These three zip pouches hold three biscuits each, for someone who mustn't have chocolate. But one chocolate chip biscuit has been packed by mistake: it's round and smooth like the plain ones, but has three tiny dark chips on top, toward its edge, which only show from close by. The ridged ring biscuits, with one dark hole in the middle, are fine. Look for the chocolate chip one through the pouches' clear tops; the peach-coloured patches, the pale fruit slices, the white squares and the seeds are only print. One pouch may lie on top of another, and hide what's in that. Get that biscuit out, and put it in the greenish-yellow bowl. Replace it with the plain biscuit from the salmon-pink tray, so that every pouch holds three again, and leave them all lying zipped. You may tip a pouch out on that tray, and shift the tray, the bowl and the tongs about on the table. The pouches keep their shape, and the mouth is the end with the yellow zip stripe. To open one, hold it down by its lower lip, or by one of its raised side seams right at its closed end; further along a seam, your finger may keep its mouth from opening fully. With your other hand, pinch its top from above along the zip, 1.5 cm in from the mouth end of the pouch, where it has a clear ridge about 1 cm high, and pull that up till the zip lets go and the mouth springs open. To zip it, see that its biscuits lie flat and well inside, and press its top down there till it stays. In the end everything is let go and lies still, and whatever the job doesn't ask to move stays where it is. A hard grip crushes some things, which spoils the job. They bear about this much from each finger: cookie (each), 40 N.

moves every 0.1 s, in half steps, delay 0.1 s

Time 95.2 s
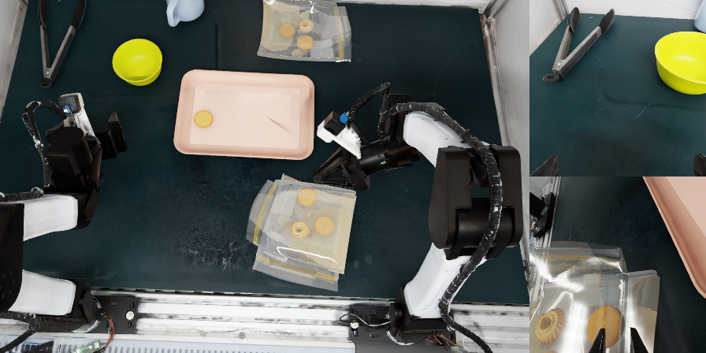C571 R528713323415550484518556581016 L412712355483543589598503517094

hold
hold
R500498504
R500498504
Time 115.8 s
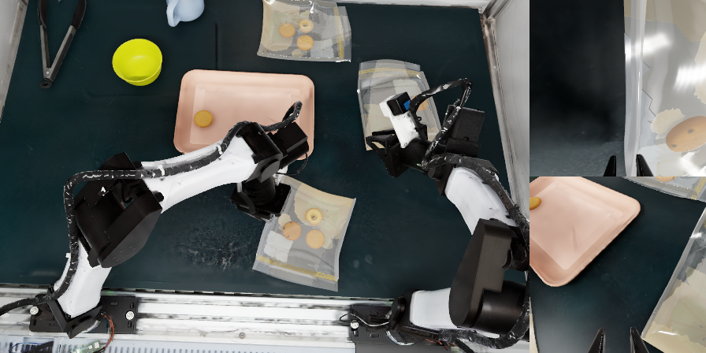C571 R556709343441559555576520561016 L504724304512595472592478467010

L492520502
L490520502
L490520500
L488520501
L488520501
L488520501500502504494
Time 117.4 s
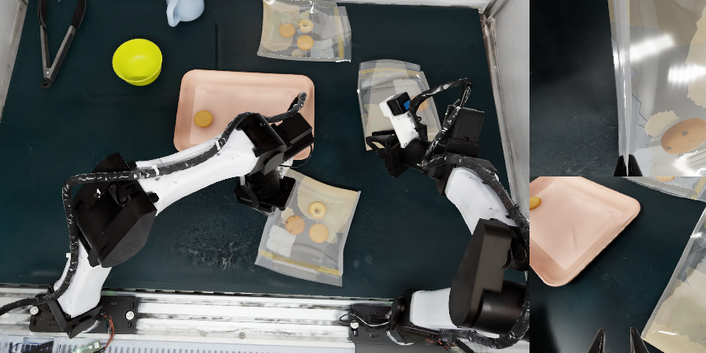C571 R556709343441559555576520561016 L506717306514595473591477466002

L486476495
L490478497
L496480500
L498480502
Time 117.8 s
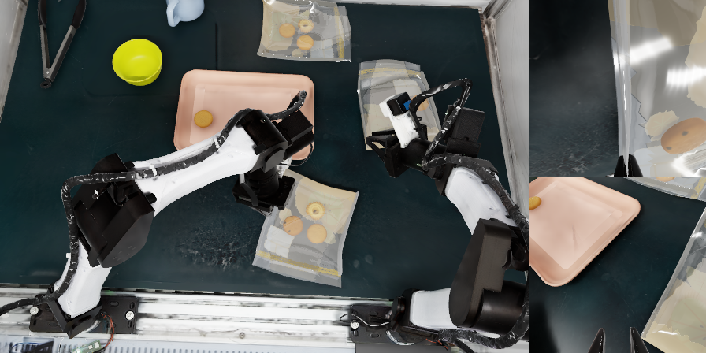C571 R556709343441559555576520561016 L504716305511595471592479466002

L500480502
L502480504
L502482504
L502484502
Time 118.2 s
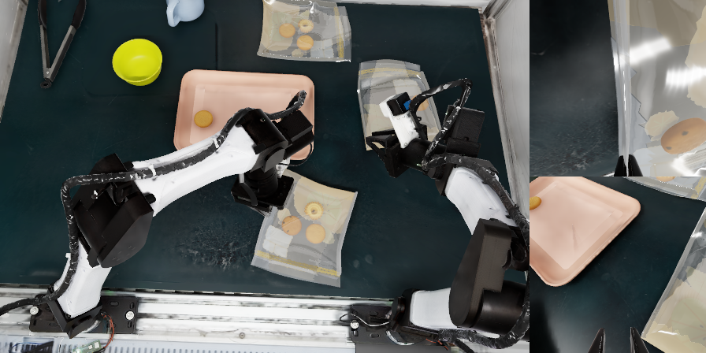C571 R556709343441559554576520561016 L504715305510595472592480466002

L502490502
hold
hold
L500504500
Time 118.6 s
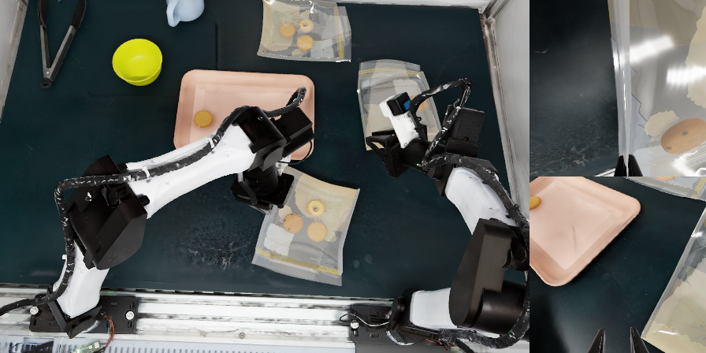C571 R556709343441559554576520561016 L504713305512596473592479466002

L500504500
L500504500
L500504500
L500504500
L500504500
L500504500
L500504500
L500504500
L500504500
L500504500
hold
L486502509500516500499
L475498517500534500499
L463496524500548500499
L455502530500556502499
L447510527498560506499
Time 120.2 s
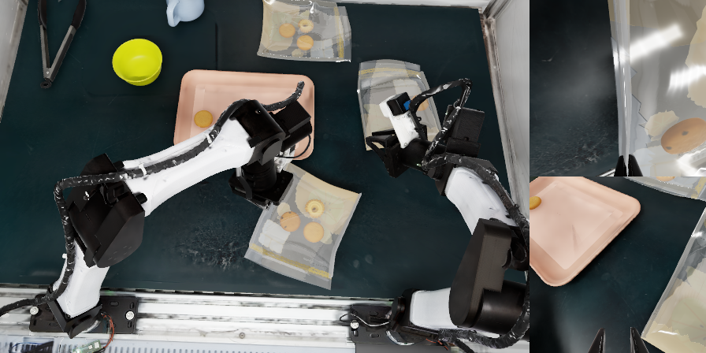C571 R556709343441559554576520561016 L502710308511596473586477454002

L445514523496562508499
L445512521496564508499
L445510521496564506499
L443508523496566506499
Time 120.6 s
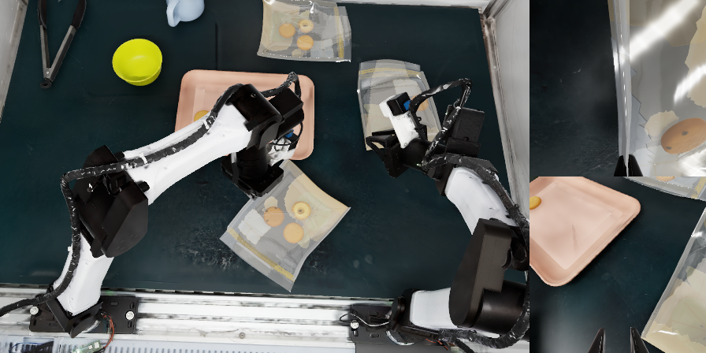C571 R556709343441559554576520561016 L496710312502596473570479432002

L443508523494566506499
L443508525494566506499
L443508523494564508499
L443508523494564508499
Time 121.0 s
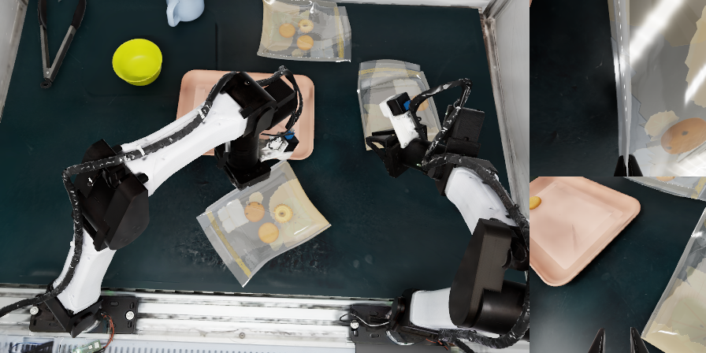C571 R556709343441559554576520561016 L489709318493596475545480413002

L445508523494564508499
L445510525494564506499
L447512525494562506499
L459514516492548506499
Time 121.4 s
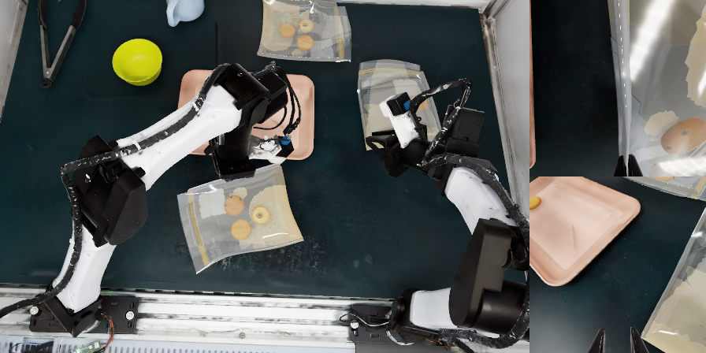C571 R556709343441559554576520561016 L483709322487597478522481404002

L470522509492536508499
L478528503492526508499
L482534503492518508499
L484536503492514506499
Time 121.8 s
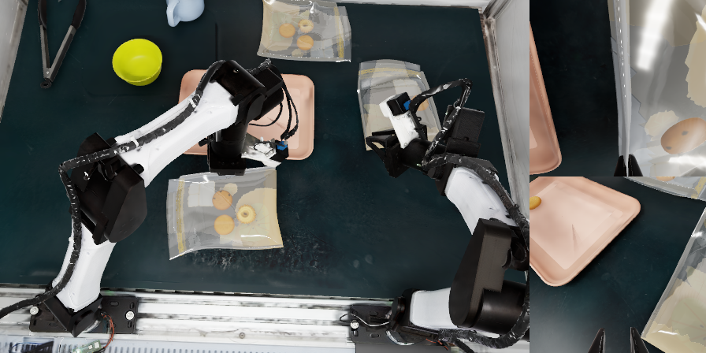C571 R556709343441559554576520561016 L480709324482597481506482402002

L486538503492512506499
L486540503492510506499
L486542503492510506499
L486536501492508506499
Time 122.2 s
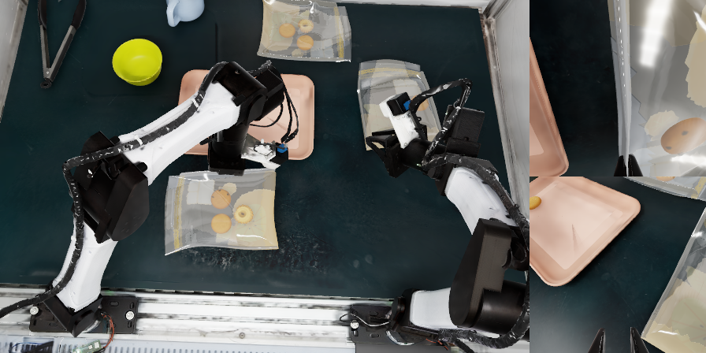C571 R556709343441559554576520561016 L480712325481597482501482402002

L486530499492506506499
L486526497492504504499
L486524495492502504499
L486524495492502506499
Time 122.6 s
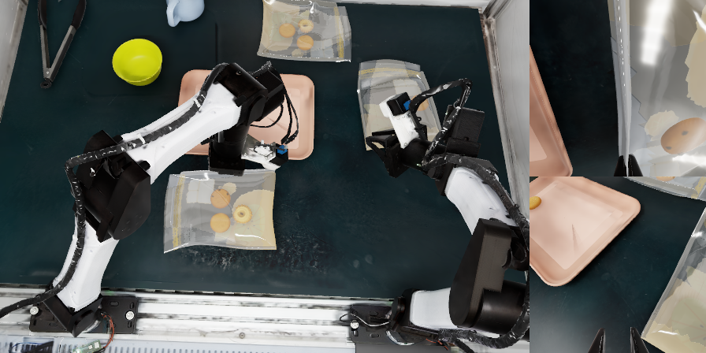C571 R556709343441559554576520561016 L480713326481597483500482402002

L488520495492502506499
L490518495492502504499
L492512494494502504499
L494506494
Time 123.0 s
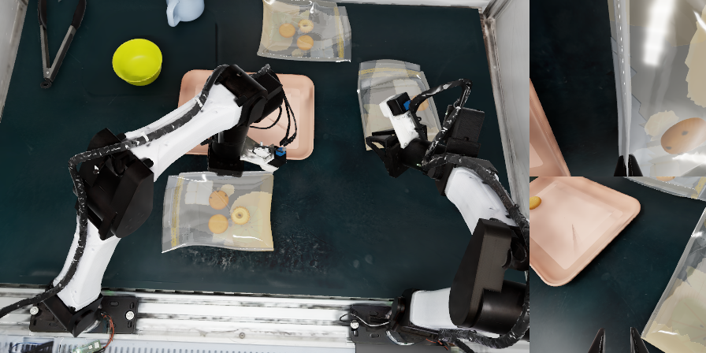C571 R556709343441559554576520561016 L479715326479596480499480402002

hold
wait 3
L500510498
L500520498
L500528498
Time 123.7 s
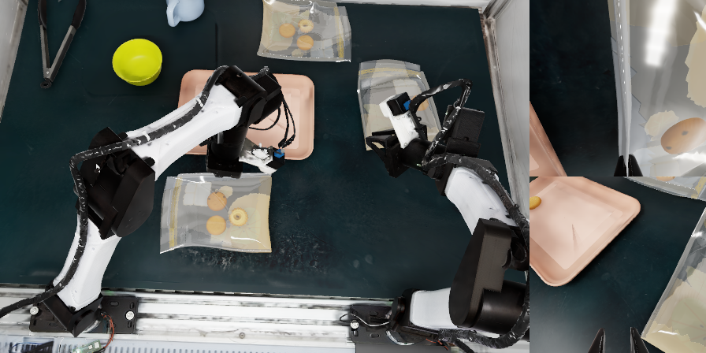C571 R556709343441559554576520561016 L478716325478595479499478402002

L504530502
L506528506
L508524508
L508520510
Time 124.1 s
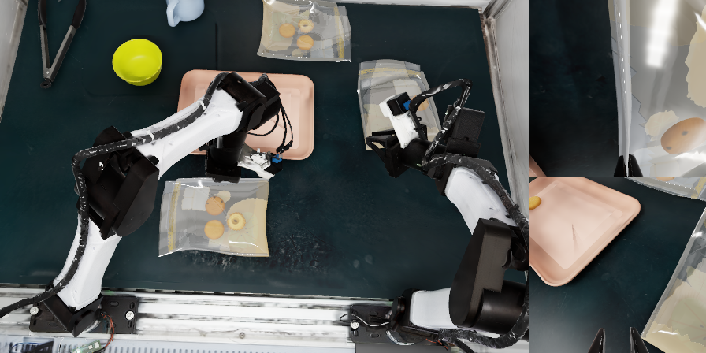C571 R556709343441559554576520561016 L477721324477595478499477403002

L508520508
L508520508
L506514506502500496515
L508506506502500496515
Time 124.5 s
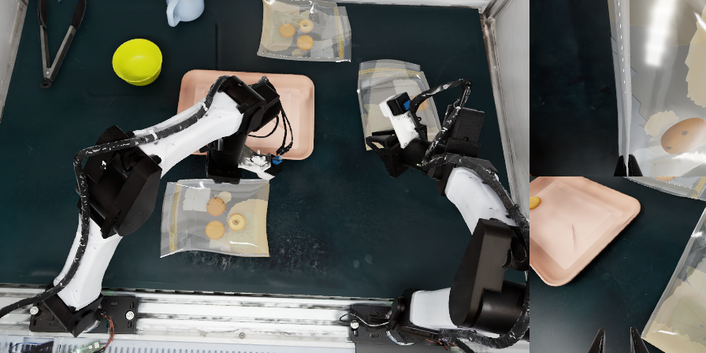C571 R556709343441559554576520561016 L477723325477595478499478403003

L506502506502500496511
L506500506
L506500506
L506500506
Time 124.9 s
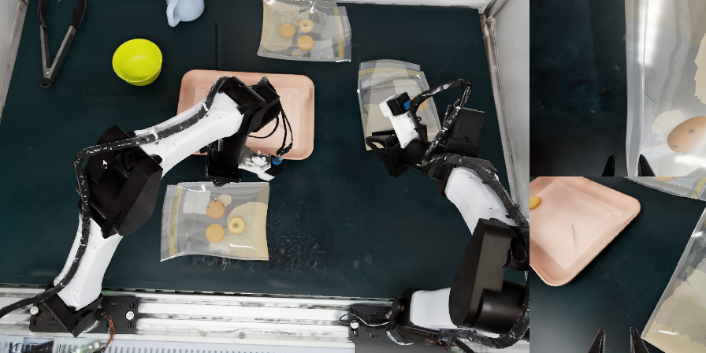C571 R556709343441559554576520561016 L477723325477595478499477403015

L506500506
L506500506
L506500506
L506500506
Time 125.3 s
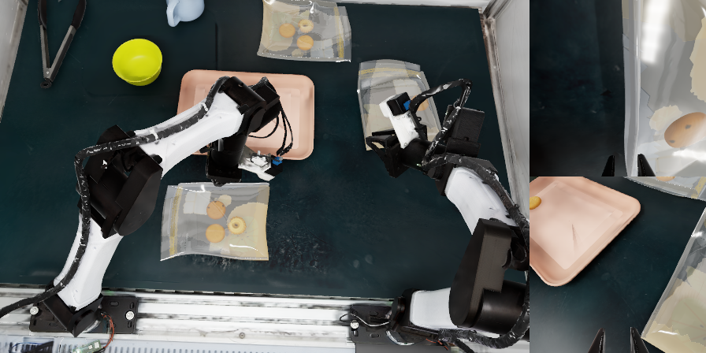C571 R556709343441559554576520561016 L477723325477595479499478403015

L506500504
L506500502
L504500502
L504500502
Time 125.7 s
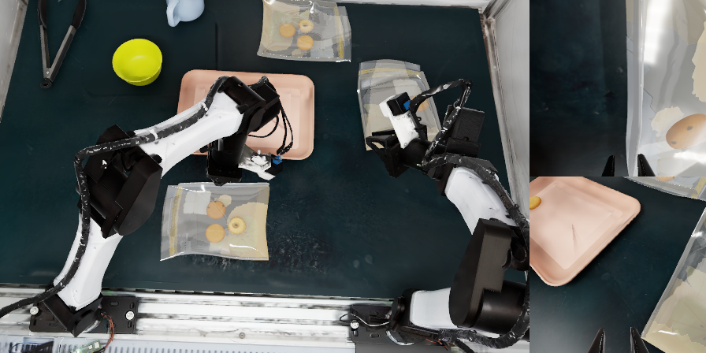C571 R556709343441559554576520561016 L478723325478595479499478402015

L504500502
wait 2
L500476500500500500505
L498454498
L496436496
L489428489
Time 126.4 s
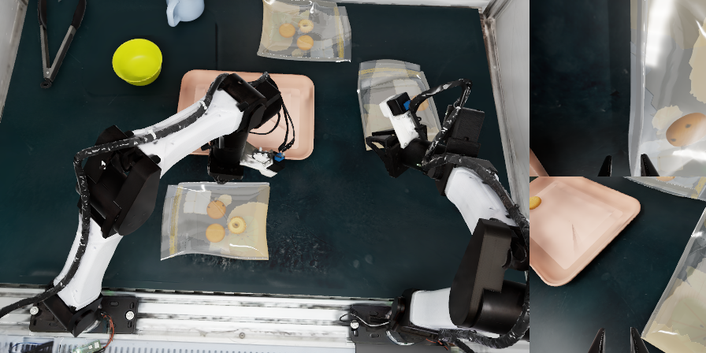C571 R556709343441559554576520561016 L479721326480596480499479402020

L481424479498488502500
L475424473500476502500
L468430468502462500500
L466438468506452498500
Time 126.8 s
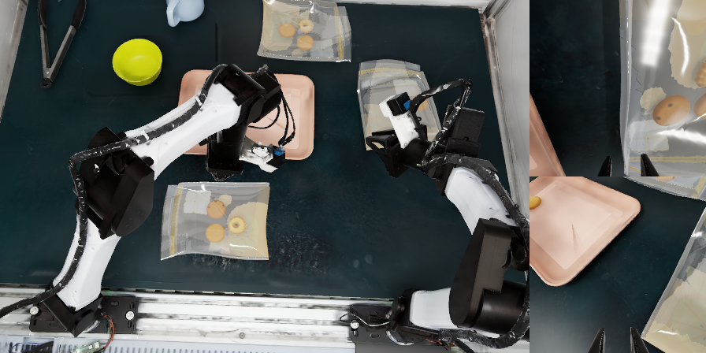C571 R556709343441559554576520561016 L478713325481596479505479402020

L464452464506446500500
L470464467508444498500
L479472473510442498500
L481472477512442497500
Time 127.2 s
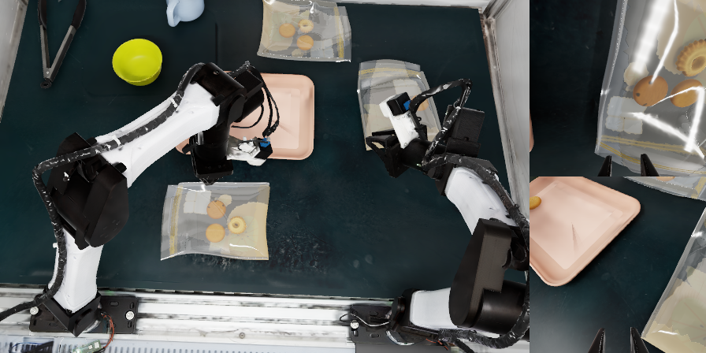C571 R556709343441559554576520561016 L473709321485596476526481405020

L483472481514440497500
L481472481514440497500
R479502477504490498500 L483474481514444497500
R458502456508480496500 L485474485512450497500
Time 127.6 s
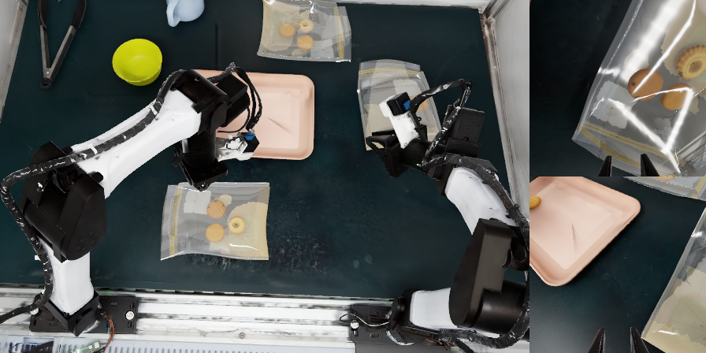C571 R556710343441560554576520561016 L470708317491597477550485415020

R443502441510474494500 L487478487512456497500
R433488439518468493500 L485480487510456498500
R433484441520468493500 L483480485510456500500
R437488441520468493500 L483478487510458500500
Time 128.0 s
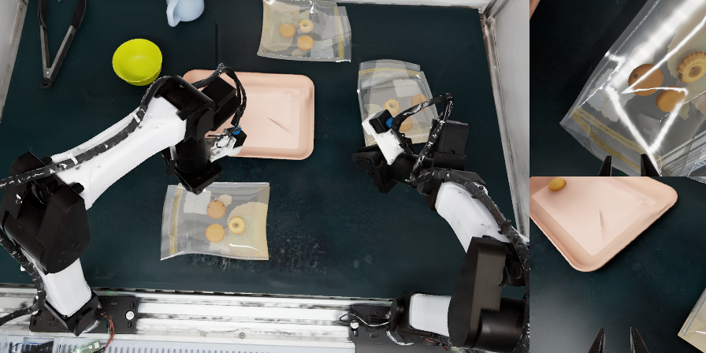C571 R548712334436560548569517571016 L468706315495598479566488426020

R437488439520468495500 L485478487512458499500
R437488439520468495500 L483480485510458500500
R437488441520468495500 L481480485510460502500
R437488443522468497500 L481480487510458502500
